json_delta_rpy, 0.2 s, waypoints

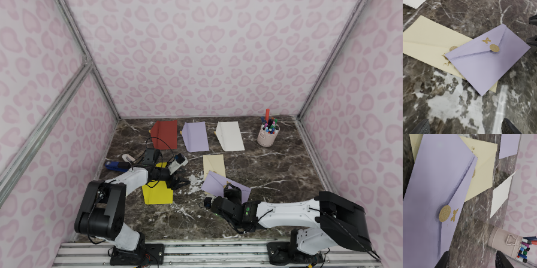R 227 -67 87, 83 4 -55, 55 5 83, 41. L 293 128 87, 17 -81 -56, -91 -34 22, 69. Camera -114 55 890, 63 0 -77, -1 -100 0

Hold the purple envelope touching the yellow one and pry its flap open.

{"right": {"rotation": {"roll": 0.1, "pitch": -0.1, "yaw": -0.2}}, "left": {"position": {"x": 36.1, "y": -57.7, "z": -24.2}, "rotation": {"roll": 8.8, "pitch": -10.9, "yaw": -18.7}, "grip": 0.77}}
